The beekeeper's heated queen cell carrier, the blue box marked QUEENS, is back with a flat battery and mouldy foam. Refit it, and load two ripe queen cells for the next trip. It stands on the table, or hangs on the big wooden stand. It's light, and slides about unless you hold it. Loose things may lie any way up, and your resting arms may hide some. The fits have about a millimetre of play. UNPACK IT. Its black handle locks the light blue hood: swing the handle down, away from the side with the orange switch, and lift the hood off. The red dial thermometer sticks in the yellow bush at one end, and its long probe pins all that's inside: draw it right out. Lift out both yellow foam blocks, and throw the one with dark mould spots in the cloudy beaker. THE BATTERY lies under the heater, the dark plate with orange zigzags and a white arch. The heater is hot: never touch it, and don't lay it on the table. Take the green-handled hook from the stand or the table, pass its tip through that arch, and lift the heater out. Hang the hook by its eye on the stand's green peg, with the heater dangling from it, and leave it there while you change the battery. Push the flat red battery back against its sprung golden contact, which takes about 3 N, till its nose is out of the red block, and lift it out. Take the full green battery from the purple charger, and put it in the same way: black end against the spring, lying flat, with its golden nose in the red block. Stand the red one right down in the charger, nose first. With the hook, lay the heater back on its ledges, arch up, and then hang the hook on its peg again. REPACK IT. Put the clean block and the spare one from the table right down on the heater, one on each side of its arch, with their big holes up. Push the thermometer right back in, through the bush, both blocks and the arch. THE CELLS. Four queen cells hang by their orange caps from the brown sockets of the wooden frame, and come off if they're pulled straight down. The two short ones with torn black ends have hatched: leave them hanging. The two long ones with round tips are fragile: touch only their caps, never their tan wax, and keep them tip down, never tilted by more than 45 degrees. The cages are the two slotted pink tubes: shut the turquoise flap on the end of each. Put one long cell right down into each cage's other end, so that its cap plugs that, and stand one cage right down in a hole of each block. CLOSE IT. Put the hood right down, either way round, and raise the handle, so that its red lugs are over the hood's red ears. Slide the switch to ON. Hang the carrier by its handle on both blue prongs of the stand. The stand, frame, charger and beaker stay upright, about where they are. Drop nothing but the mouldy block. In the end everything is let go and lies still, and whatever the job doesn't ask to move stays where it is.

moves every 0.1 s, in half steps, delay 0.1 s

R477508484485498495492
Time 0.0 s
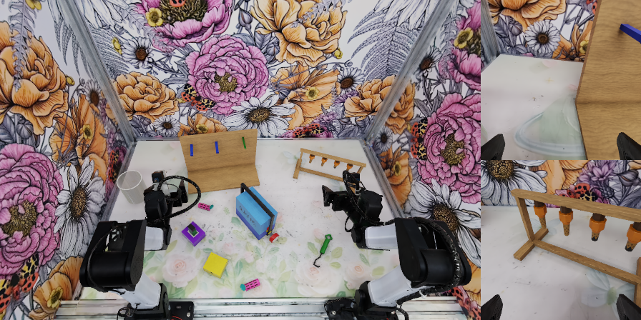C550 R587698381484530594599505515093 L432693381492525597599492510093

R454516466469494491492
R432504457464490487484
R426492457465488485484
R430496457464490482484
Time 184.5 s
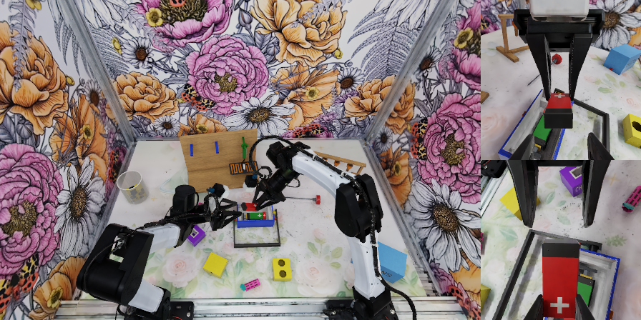C550 R511695355440572465467518593026 L497689352592525530535482408044

R500504500 L524502514
L522504511
L516504508
L516502508501500498500
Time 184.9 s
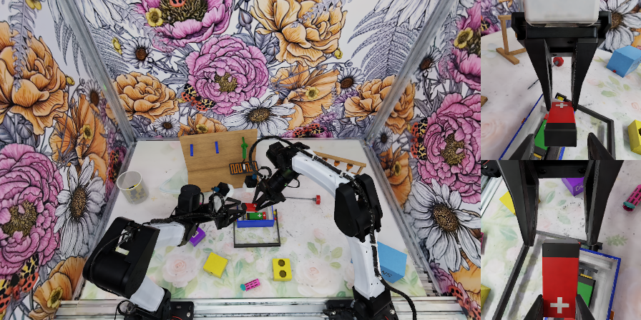C550 R511695355440572465467518593026 L501690353592525531535482408044

L517502506
L520504505
L516506503501502498500
L510504503
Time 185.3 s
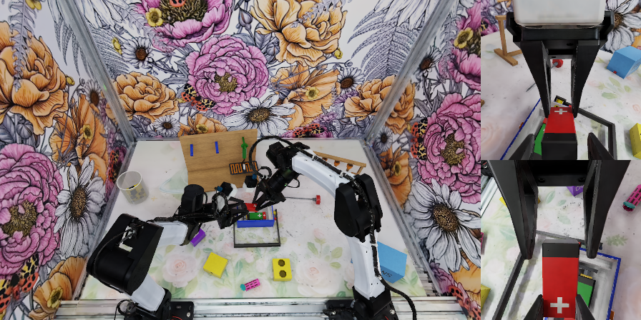C550 R511695355440572465467518593026 L503691353592525530535482408044

L505502503
L504500502
L504500502
hold
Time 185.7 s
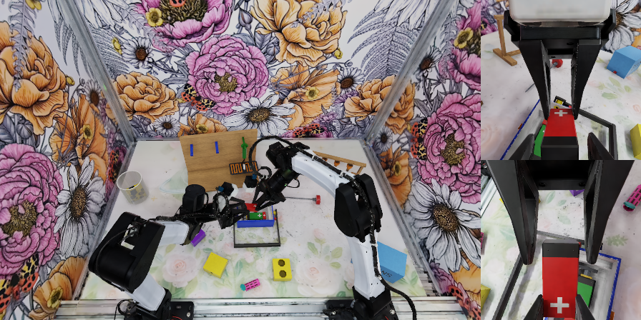C550 R511695355440572465467518593026 L503691354592524530535483408044

hold
L502500501500500500492
L502500501500500500492
L500500500500500500484
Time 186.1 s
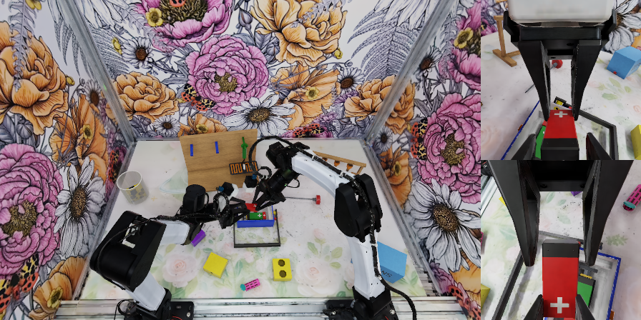C550 R511695355440572465467518593026 L504691354592524530534483408039

L500500500500500500484
L500500500500500500484
L501500498500500500484
L501500498500500500492
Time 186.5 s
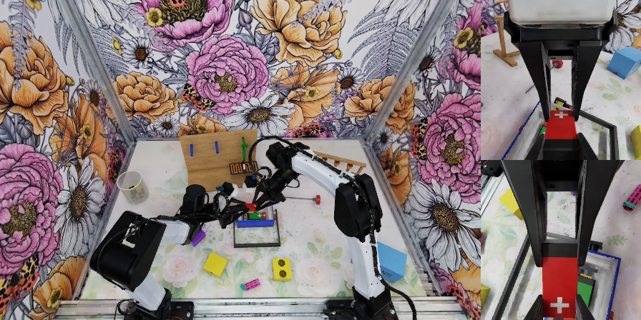C550 R511695355440572465467518593026 L504691354592524530534483408026

L500500500500500500492
L500500500500500500492
hold
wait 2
R502502501500500500515
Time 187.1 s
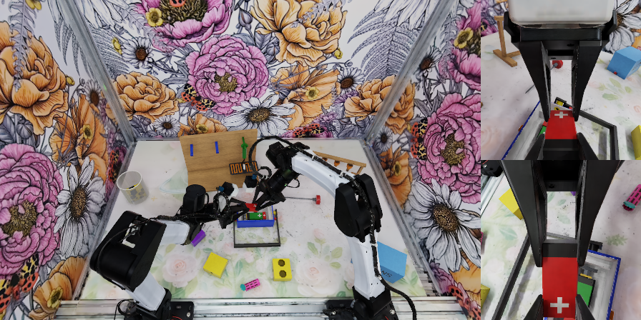C550 R511695355440572465467518593026 L504691354592524530535483408026

R502502501500500500515
R500500500500500500511
hold
hold
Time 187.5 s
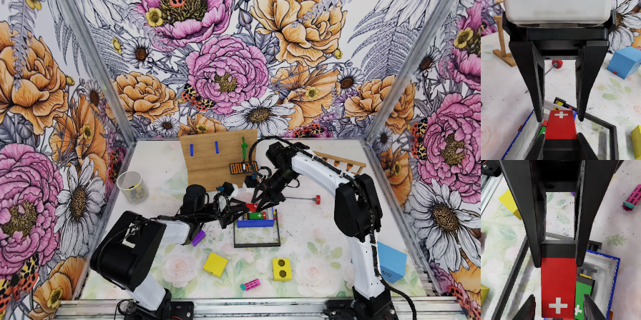C550 R511695355440572465467518593039 L504691354592524530534483408026

hold
R520486501496500498500
R539472502495498497500
R543458517498500499500
R542450532504502502500
R530466526 L479514492491496513490
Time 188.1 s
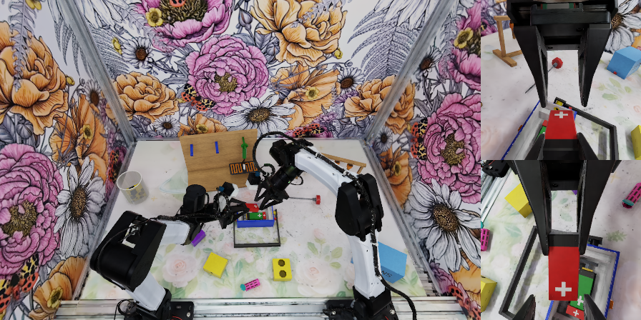C550 R514691357440572465467518593039 L504691354592524530534483408026

R518482509 L461528485482492527490
R511496496 L440524477476488539490
R506500496 L426512479478486545490
R505498498 L418512475475486550490
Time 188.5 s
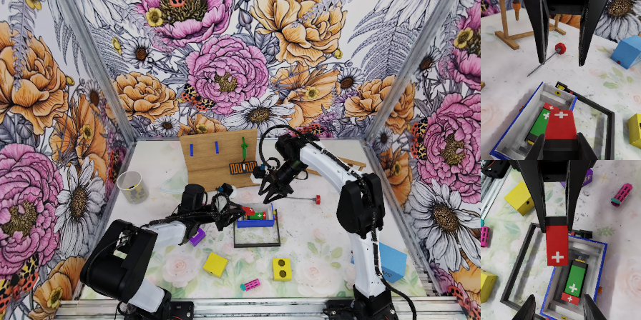C550 R517688359439572466468517593039 L499693352588536531540480411026

R506496501 L414524467471486555490
R504496500 L411536458465486557490
R504498502 L408536452465486558490
L406530451465486557490
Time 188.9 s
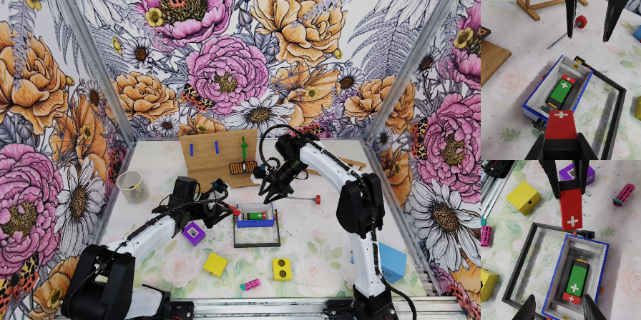C550 R517688359440572465467518593039 L488692352574558534552483417026

L406522451467486557490
L406516451468486556490
L404512450468486556490
L404510450469486554490
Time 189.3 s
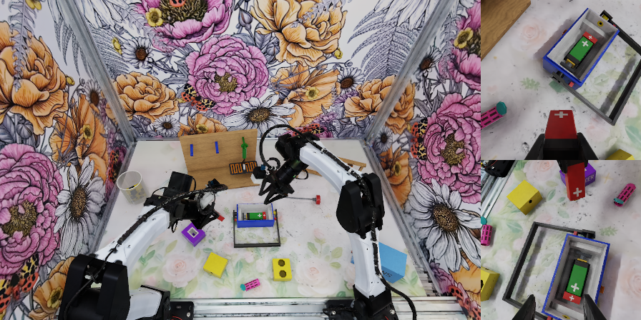C550 R517688358440572465467518593039 L476694349553579531564487424026

L408508452471488550490
L428508456476492539490
L438504467481492535490
L448502479485492530490
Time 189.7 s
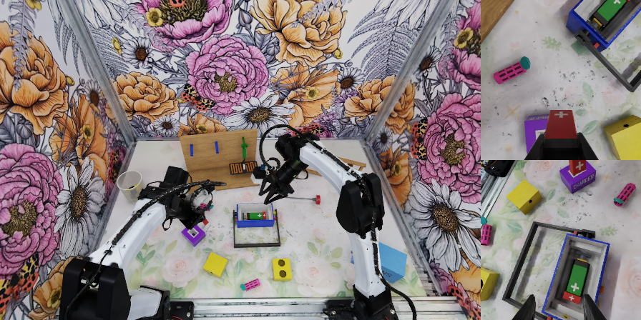C550 R517688359440572465467518593039 L465694346533591526571495430026

L453496488487492527490
L463496489490496520490
L471506481488496514490
L478514478488498510490
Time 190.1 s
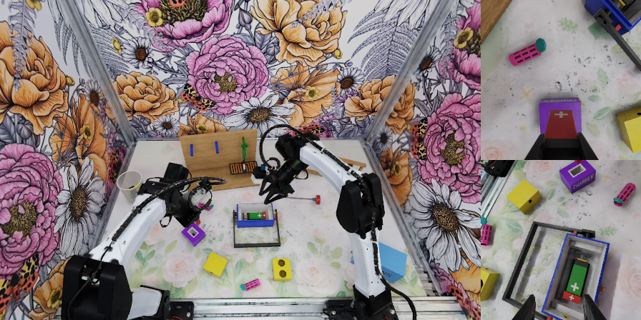C550 R517688359440572465467518593039 L460693346522595524574501432026

L481518475488498507490
L481522475488498507490
L482526473488500507490
L481530471485500508490
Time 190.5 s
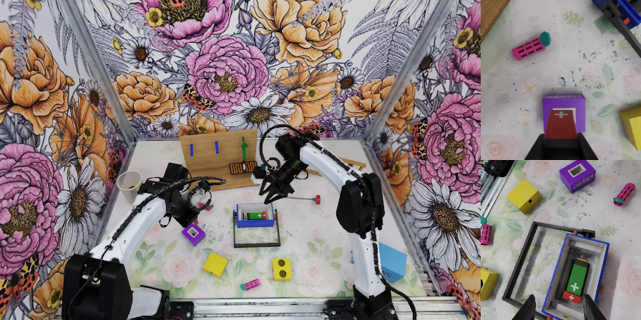C550 R517688359440572465467518593039 L458694346519595524574502433026

L485526472486500506490
L487518476488500505490
L489514477489500504490
L489512477491500505490
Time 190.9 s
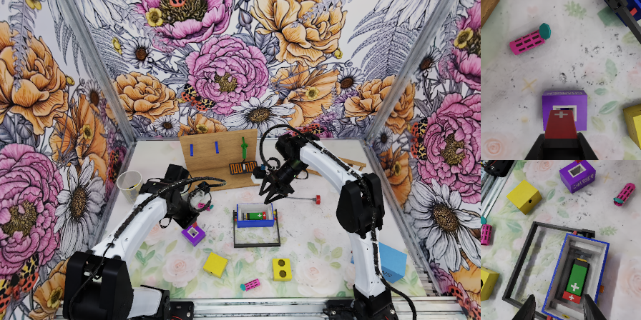C550 R517688359440572465467518593039 L457696345517596522575502433026

L490512475489500504490
L490512475490500502490
L493512479490500502490
L495508484493502501490
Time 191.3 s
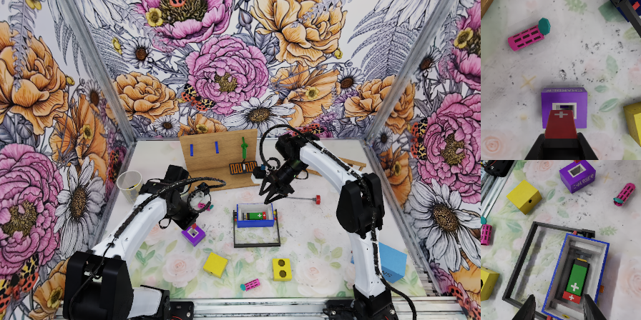C550 R517688359440572465467518593039 L457697344516597520575501434026

L498502490
L500500496
hold
hold
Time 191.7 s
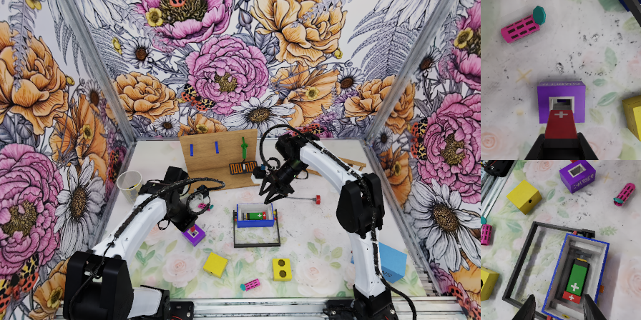C550 R517688359440572465467518593039 L456698342515597517574500433026

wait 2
L504510497487498500490
L506520492472498502490
L509528504465498503490
L513522520470498503490
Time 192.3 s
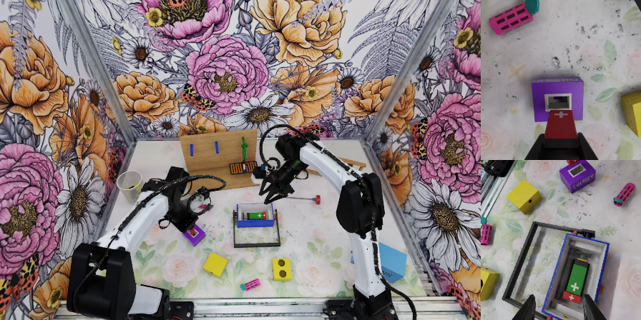C550 R517688359440572465467518593039 L456701341514599509574495433026

L513508520482498500490
L511498510492498498490
L509492500
L507490499
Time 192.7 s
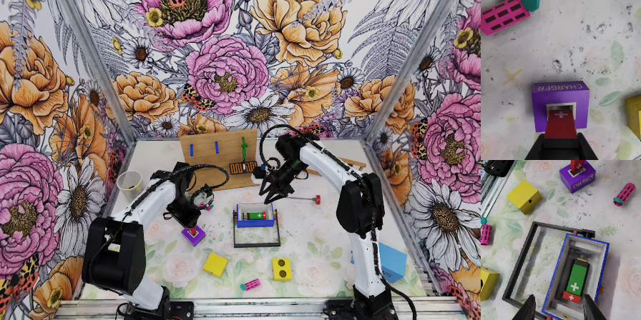C550 R517688359440572465467518593039 L456704344512599499575490434026

L508500502
L507508504
L507508504
L507508504
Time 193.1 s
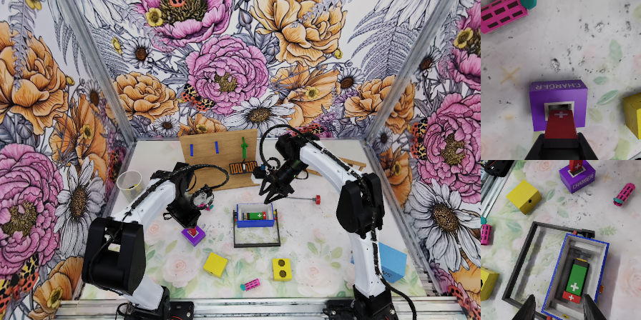C550 R517688359440572465467517593039 L456704343513599499575490434026

L506508501
L504508500
L502508505
L500508509
L498508513498496499490
L501502516
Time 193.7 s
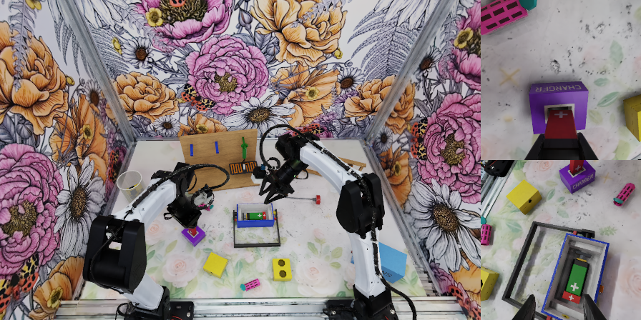C550 R517688359440572465467517593039 L457705344513599498575489435026

L501498516
L502496514
L504496520514498498490
L507498526527498495490
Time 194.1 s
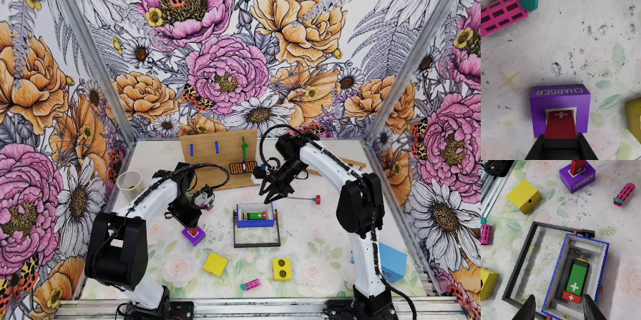C550 R517688359440572465467517593039 L457706344513599497575489435026

L506502519531498495490
L505502513538500494490
L504500511534500494490
L501502507529498496490
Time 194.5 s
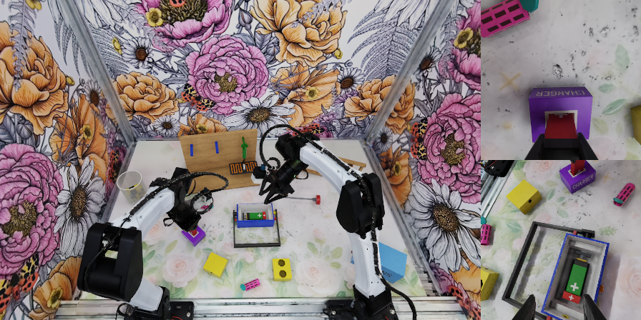C550 R517688359440572465467517593039 L456708343514599507575494434026

L502500505524498496490
L501498507517498497490
L502500505512498499490
L502504505507498499490
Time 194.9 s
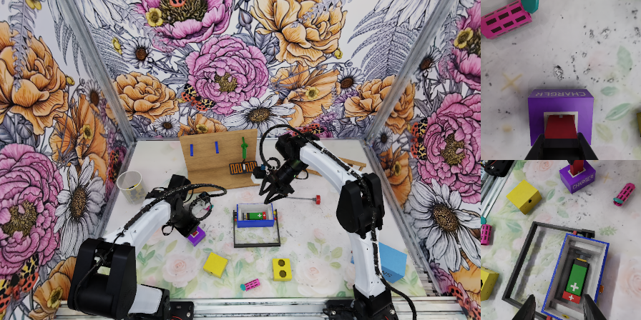C550 R517688359440572465467517593039 L456708342516597516575498434026

L500508500
L501506498
L500502500
L502502501
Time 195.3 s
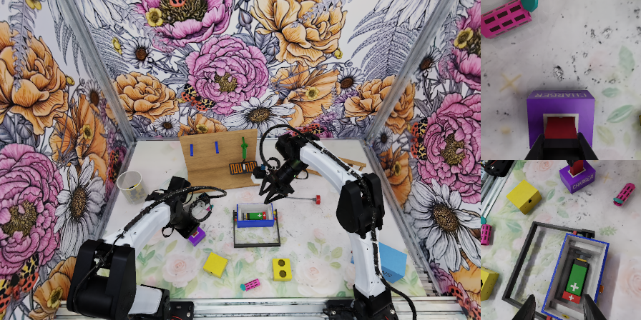C550 R517688359440572465467517593039 L456710342516597517575499434026

hold
hold
hold
hold
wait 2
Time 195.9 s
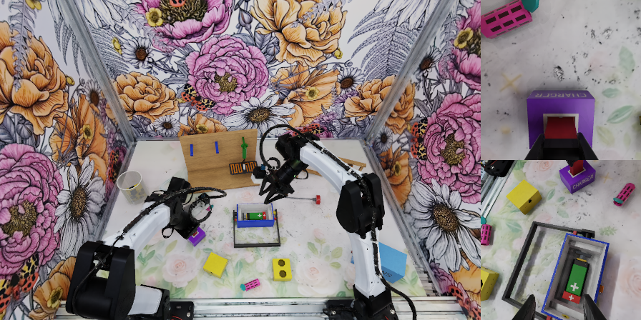C550 R517688359440572465467517593039 L456710342516597518576500435026

hold
hold
hold
hold
R515504483504498502500 L500502500499502502516
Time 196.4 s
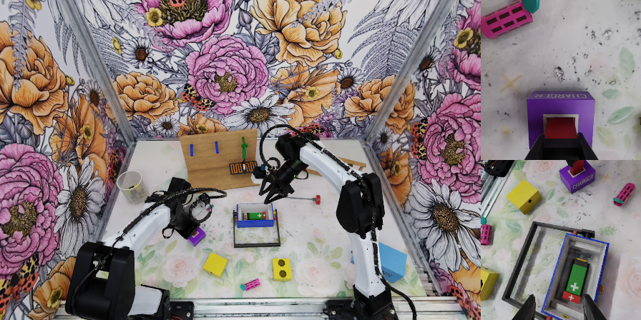C550 R517688359440572465467517593039 L456710342516597519576500435026

R532508467507496504500 L500502500499502502516
R552508445505498503500 L499482506500496500512
R557490439509498504500 L495462511503490499500
R557478439513498506500 L495444515504486500500
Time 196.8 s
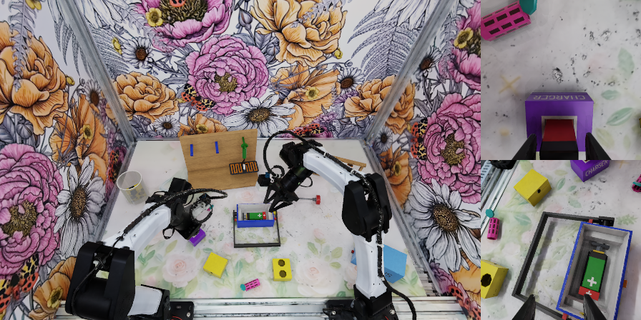C550 R523693353441571462468522592039 L457710342516597519576500435040

R552482441511498505500 L509434540514480498500
R549490442505498503500 L523434558524474496500
R536494453 L524448556524474496500
R521492470505496503500 L531454564528470494500
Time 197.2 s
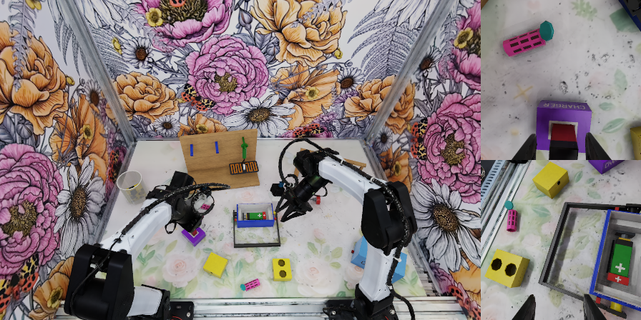C550 R531692344440571464469521593039 L460703347516595526580502440040

R511490483508496502500 L537454578533466492500
R505490489508496502500 L537456578533468492500
R505490489506498501500 L542456587536466491500
R505488489506498501500 L542456592538464492500
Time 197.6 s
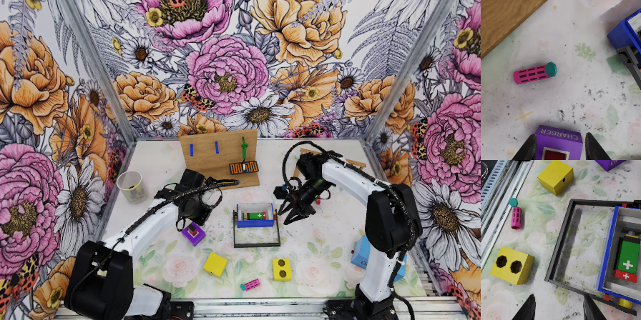C550 R533692342440571464468521593039 L467700354516591538587505450040

R505488489 L539456584536466491500
R504490491 L541452589538464490500
R503494495 L543448595539462488500
R502500496 L537452587536466491500
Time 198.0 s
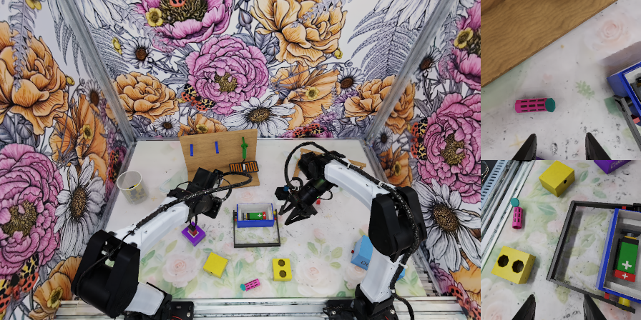C550 R533691341439572465468518593039 L474698363514585551592508462040

L539450588538464490500
L541448589541460489500
L535450582537464489500
L538448586539464488500
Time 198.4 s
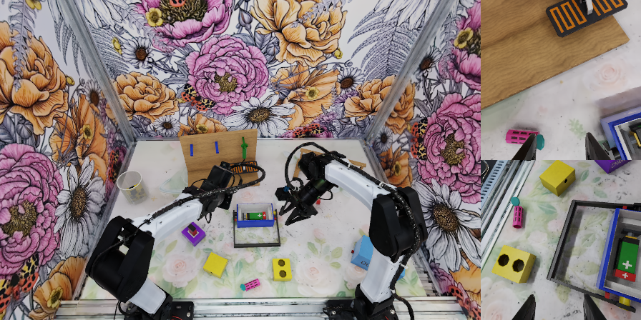C550 R533691341440572465468517593039 L482696372509577563597509476040

L538446590541462489500
L533448579536466491500
L539448579538464490500
L537446583538460490500
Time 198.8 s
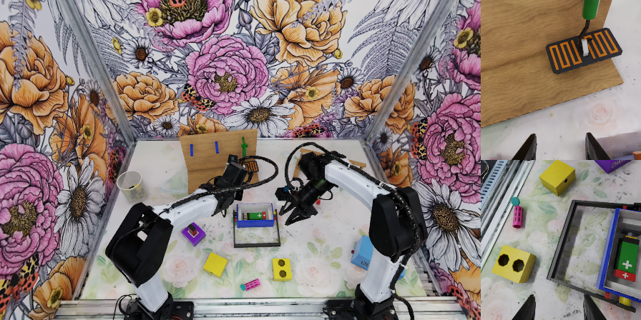C550 R533691341440572465468517593039 L490694382503568573599507489040

L530450575536464491500
L533456570533470492500
L528460561529474492500
L533460561528476494500
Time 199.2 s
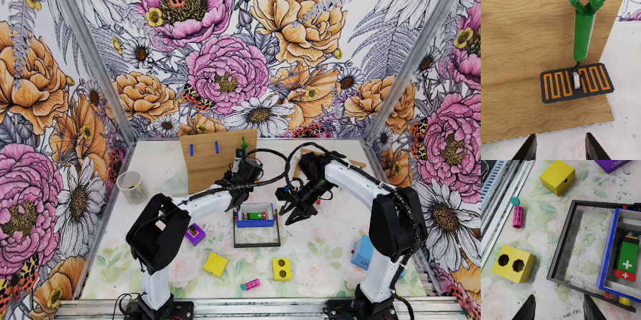C550 R533691341440572465468517593039 L497692391496558581600505502040

L532464553523480494500
L516468548521482495500
L503472544517484497500
L496476540514486498500
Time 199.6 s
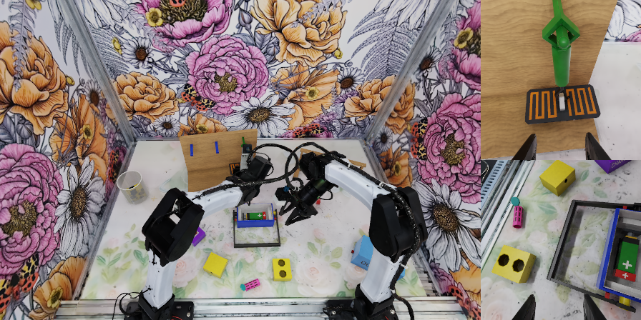C550 R533691341440572465468517593039 L503690397493552585600501508040

L495478538513488497500
L496478536513488497500
L496478536510488498500
L495478538510488498500
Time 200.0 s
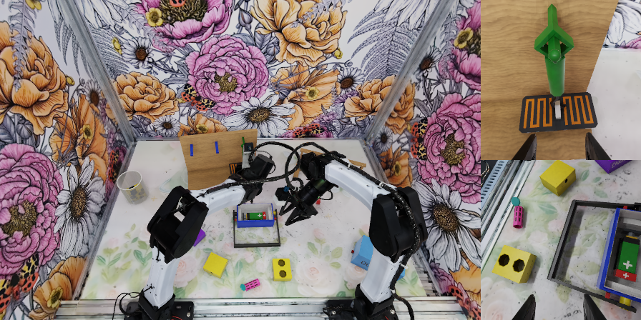C550 R534691341440572465468518593039 L504690400491550586600500510040

L492480534510488498500
L487484527509490500500
L482486522506490501500
L483482521506490501500
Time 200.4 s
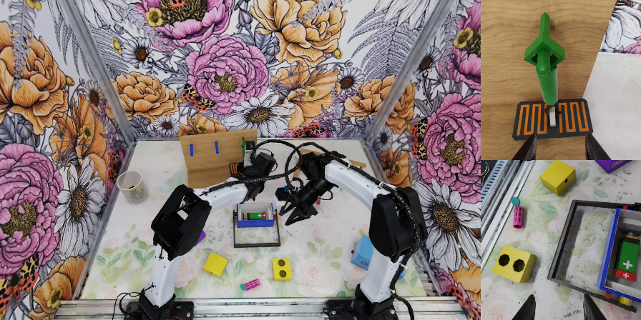C550 R534691341440572465468518593039 L505690402491549587599499511040

L483482521506490501500
L486482520506490501500
L484484519506490501500
L486488515505492503500
L489494508504496502500
